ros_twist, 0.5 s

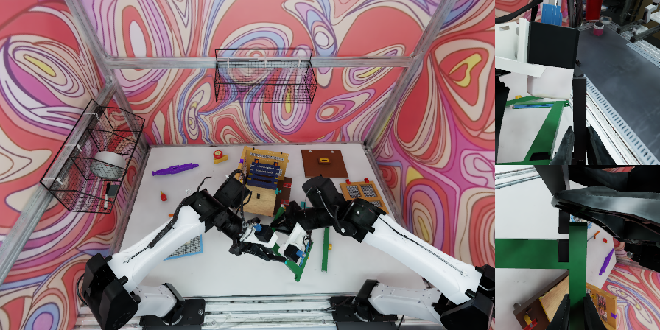R 182 -22 251, 13 75 -65, 31 59 74, 14. L 95 10 262, -45 -75 -49, -86 52 0, 12. Camera -119 63 905, 63 -1 -77, -2 -100 -1

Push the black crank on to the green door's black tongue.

right_twist: {linear: {x: -0.001, y: 0.001, z: 0.001}, angular: {x: 0.01, y: 0.01, z: 0.01}}
right_gripper: {position: 0.000}
left_twist: {linear: {x: -0.008, y: 0.002, z: 0.004}, angular: {x: 0.02, y: 0.01, z: 0.03}}
left_gripper: {position: 0.000}
